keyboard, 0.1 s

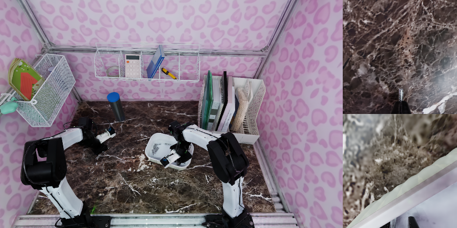R 40 845 380, -16 97 -19, -60 6 80, 18. L -354 854 459, 25 94 21, 69 -2 -72, 3. Camera 876, 1 77 64, 100 -1 0

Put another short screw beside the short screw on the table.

R> f3 L> f2 x3
